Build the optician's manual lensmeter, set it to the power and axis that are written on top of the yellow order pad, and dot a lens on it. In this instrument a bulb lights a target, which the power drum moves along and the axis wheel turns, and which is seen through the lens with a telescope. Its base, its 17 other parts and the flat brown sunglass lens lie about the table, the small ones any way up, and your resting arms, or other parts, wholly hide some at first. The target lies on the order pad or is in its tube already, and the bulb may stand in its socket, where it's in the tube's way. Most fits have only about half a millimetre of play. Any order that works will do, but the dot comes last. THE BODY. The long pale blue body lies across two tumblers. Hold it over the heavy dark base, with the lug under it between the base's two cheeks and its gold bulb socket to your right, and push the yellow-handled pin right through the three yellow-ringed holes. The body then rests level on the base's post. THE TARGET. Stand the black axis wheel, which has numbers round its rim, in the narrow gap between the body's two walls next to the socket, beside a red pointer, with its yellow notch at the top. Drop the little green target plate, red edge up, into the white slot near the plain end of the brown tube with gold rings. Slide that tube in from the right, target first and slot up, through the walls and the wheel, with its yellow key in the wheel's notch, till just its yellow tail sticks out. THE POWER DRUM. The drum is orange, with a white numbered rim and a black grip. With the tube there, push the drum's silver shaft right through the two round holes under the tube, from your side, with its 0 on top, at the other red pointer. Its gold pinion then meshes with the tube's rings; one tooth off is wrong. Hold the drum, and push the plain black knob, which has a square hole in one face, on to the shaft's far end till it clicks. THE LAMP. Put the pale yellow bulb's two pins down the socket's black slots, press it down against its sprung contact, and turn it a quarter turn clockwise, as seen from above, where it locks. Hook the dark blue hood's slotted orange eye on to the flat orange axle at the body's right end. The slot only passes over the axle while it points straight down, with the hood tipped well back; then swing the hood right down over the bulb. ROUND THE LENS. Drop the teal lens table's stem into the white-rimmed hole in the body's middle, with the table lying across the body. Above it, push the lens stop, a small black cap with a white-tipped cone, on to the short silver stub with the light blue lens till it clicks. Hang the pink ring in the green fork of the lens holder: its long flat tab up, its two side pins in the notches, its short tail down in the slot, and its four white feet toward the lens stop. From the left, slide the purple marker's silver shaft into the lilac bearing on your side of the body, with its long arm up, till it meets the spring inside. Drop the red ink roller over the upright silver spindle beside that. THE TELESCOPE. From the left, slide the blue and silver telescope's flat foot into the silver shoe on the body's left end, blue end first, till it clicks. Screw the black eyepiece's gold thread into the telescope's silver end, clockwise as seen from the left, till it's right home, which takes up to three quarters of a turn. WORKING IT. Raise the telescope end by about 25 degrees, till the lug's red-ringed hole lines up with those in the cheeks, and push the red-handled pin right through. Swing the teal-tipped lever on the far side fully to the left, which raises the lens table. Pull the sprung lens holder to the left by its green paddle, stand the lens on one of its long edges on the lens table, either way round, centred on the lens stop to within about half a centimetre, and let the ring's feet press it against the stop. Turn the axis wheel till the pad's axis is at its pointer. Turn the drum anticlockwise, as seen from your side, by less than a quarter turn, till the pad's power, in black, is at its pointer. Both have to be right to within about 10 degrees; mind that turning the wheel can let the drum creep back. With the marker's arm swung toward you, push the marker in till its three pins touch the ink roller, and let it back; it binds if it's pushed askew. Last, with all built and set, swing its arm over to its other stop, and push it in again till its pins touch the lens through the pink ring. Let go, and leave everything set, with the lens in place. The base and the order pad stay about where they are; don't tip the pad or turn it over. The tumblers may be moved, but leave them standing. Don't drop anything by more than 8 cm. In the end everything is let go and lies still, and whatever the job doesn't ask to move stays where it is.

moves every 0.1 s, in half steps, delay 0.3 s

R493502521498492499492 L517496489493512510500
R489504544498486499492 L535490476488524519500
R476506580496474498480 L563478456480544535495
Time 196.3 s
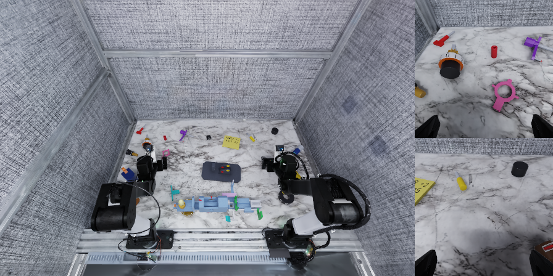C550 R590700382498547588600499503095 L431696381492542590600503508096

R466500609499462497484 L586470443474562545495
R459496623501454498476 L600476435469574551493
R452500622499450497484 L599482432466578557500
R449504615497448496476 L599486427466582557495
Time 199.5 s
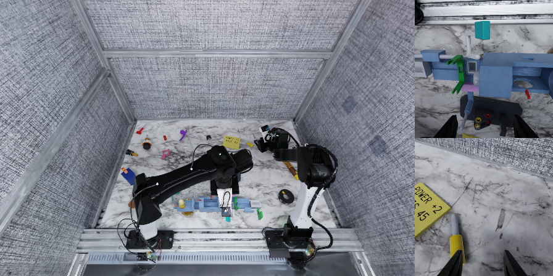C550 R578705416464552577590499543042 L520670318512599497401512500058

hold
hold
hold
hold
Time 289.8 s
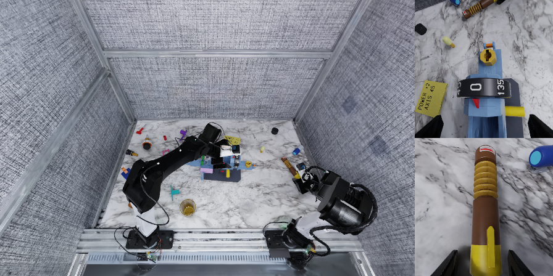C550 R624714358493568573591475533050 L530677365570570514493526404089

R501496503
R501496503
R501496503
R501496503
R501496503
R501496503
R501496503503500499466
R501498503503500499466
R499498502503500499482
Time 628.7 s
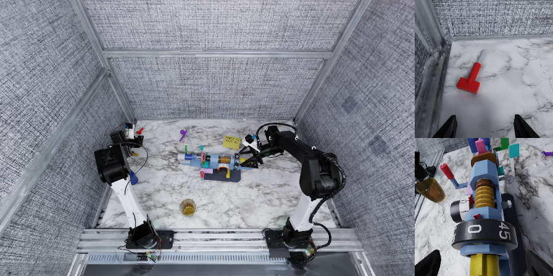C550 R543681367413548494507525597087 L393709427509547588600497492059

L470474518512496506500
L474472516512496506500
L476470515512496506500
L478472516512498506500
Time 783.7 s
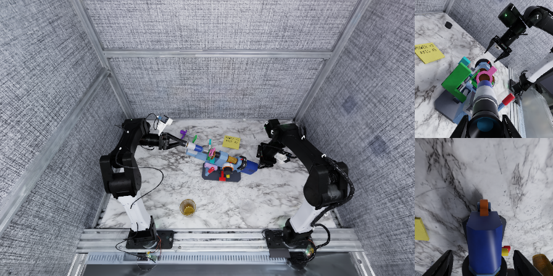C550 R566686365475597501491499400061 L473655373597523507521437426035

hold
hold
hold
L501504498474488502500
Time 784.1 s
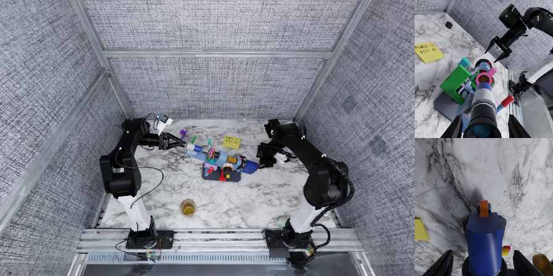C550 R566686365475597501491499400061 L473655374597523507521436426048

L502504496450478505500
L501504494428468508500
L500496496422464511500
L498500499416460515500
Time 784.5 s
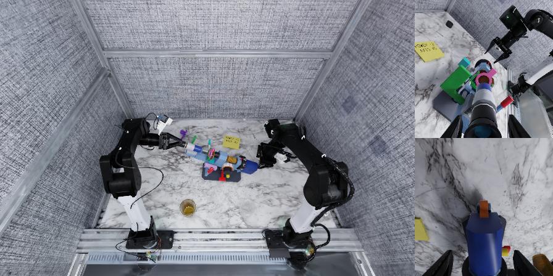C550 R566686365475597501491499400061 L473656374597523508522431432048

L497508501410458516500
L497514501406458516500
L498516499406458516500
L498512499408458517500
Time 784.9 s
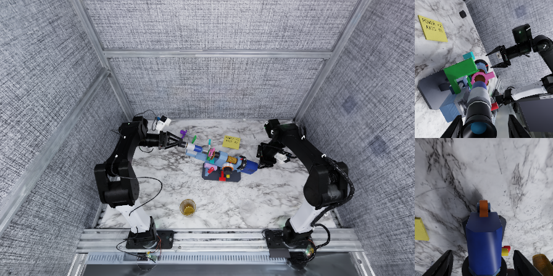C550 R566686365475597501491499400061 L472654373595529514533412466048

L497504496409456518500
L498502495408456517500
L497508492406456516500
L497512492403456517500
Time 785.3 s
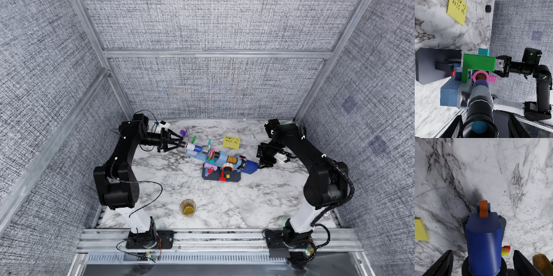C550 R566686365475597501491499400061 L472655373590540515538409515048

L496518491401456516500
L497520492425468515500
L497518489451480513500
L497518489472490510495
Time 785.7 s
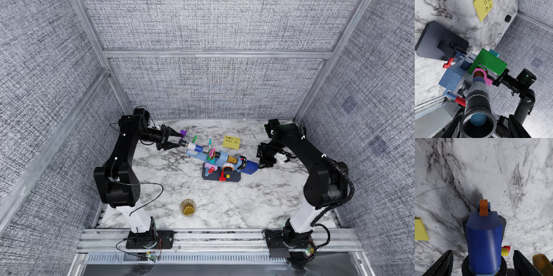C550 R566686365475597501491499400061 L472653374585550513534426558048

L498516490484494510495
L498514495491496509494
L499514497494498508494
L499512497496498507494
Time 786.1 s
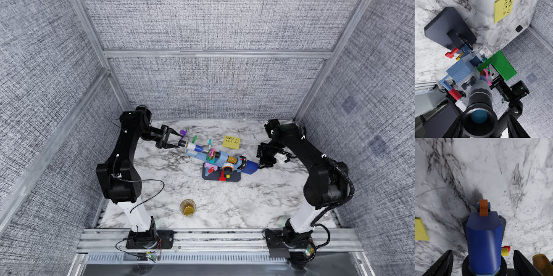C550 R566686365475597501491499400061 L472654373583554509529442576045

L499510497497500505494
L498506499498500504494
L498504499499500502494
L498502499500500500494
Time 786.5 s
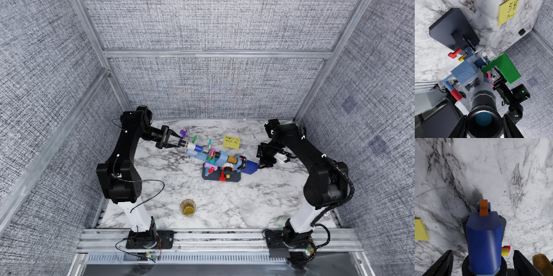C550 R566686365475597501491499400061 L472655372582557509529446579036

L501502498500500500495
L500502500500500500507
L500502500
L501502498
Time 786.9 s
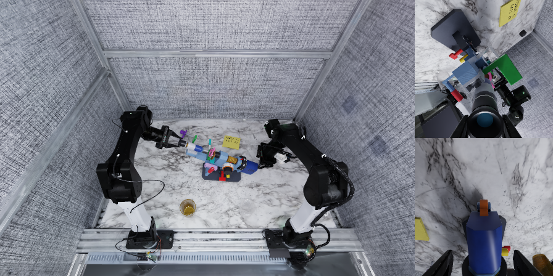C550 R566686365475597501491499400061 L472656372581558509530446579034

L500504500526512498500
L499504502552524496500
L504502502575534494500
L509498505587542493500
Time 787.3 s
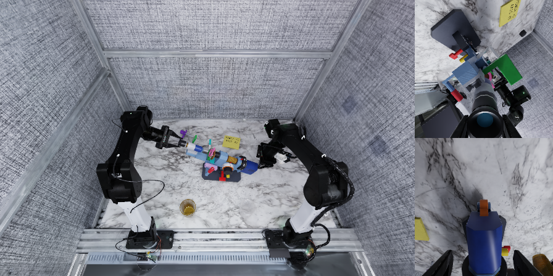C550 R566686365475597501491499400061 L472656372581558509530446579034

L511496506594544493500
L510498507596546494500
L508498506599546493500
L510496507600546494500
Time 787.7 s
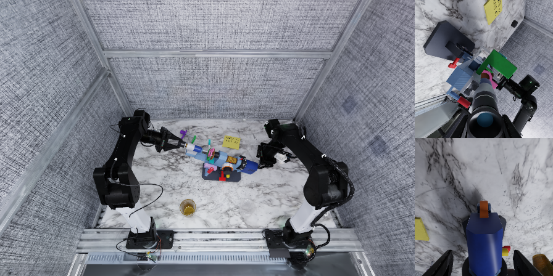C550 R566686365475597501491499400061 L471656372584552515537425555034

L511496506603546493500
L509494505605546494500
L507494504605546494500
L506496505604546491500
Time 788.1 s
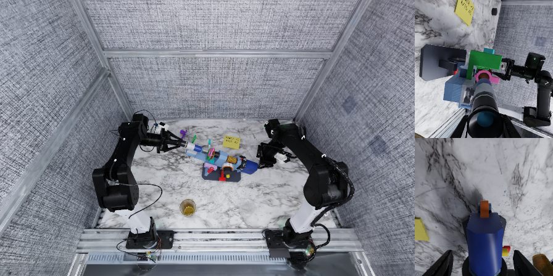C550 R566686365475597501491499400061 L472657373590541517540409511034

L504496505600544489500
L504494505602544490500
L504492502575532494500
L503494499549520496500
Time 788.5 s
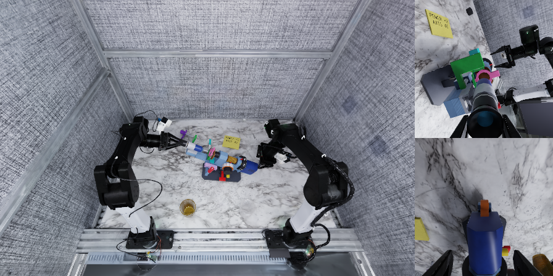C550 R566686365475597501491499400061 L473656373594531514534415461034

L502494496529510497500
L500494500517506498500
L501494503513504498500
L500494504508502497500
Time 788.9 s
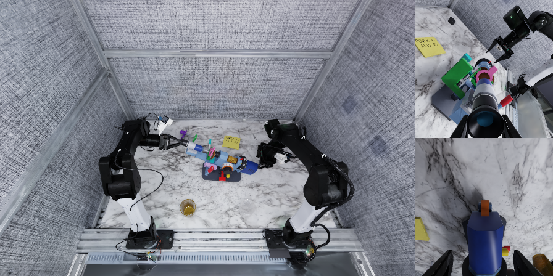C550 R566686365475597501491499400061 L473656373597525508524431431034

L500496504505500498500
L500496504
L500496504
L500496504
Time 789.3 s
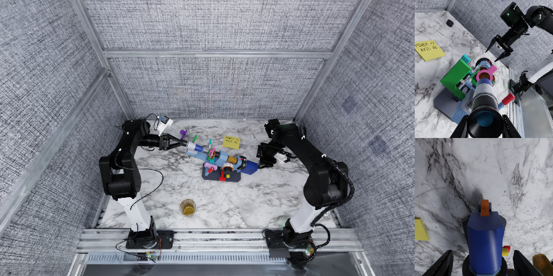C550 R566686365475597501491499400061 L473656373597525508522435427034

L500496504
L501496503
L501496503
L499496502
L499496502
L500496500
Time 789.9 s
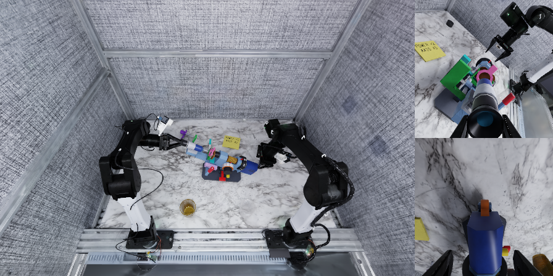C550 R566686365475597501491499400061 L473656373597525508522436427034

L500496500
L500496500511504497500
L500496500518508496500
L500496500525512495500
L502498496530514495500
L501496494522510496500
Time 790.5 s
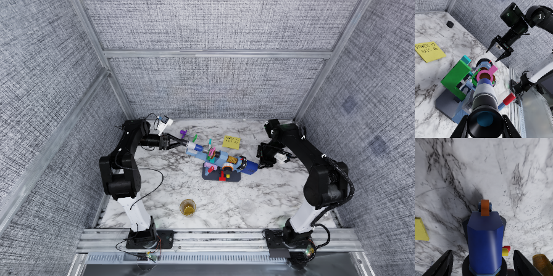C550 R566686365475597501491499400061 L473656373597524508522437425034

L501496494515506497500
L501496494510504498500
L500498496
hold
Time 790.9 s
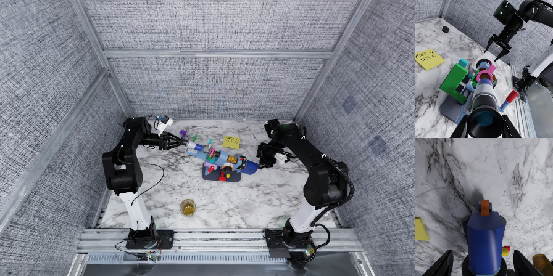C550 R566686365475597501491499400061 L473656374597522505516445418034

hold
hold
hold
hold
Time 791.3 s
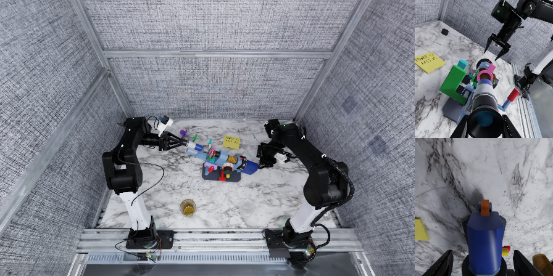C550 R566686365475597501491499400061 L473656374598522504515449415034

hold
hold
hold
L500498500498498499514
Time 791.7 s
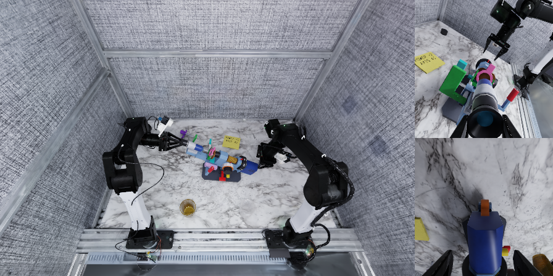C550 R566686365475597501491499400061 L473656373598521504515449415034

L499498502498498499514
L500500500498500499509
hold
hold
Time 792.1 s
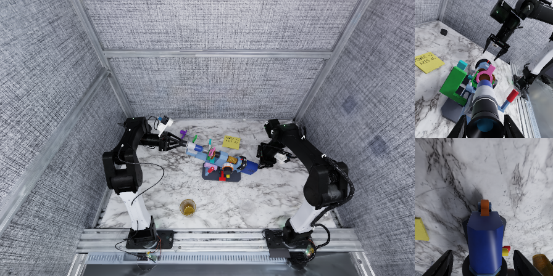C550 R566686365475597501491499400061 L473656373598521504514448416043

hold
L501502498475488505500
L501500498449478507500
L500498496432468510500
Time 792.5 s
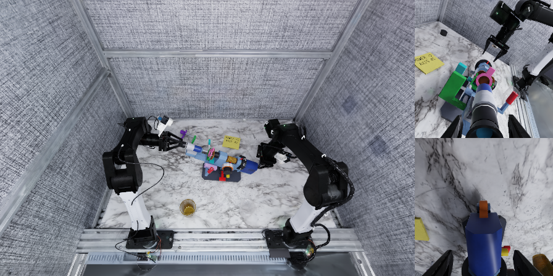C550 R566686365475597501491499400061 L473655373598520504514448416047

L499490497426464513500
L499494502419460516500
L499502506415460516500
L499508506412458517500
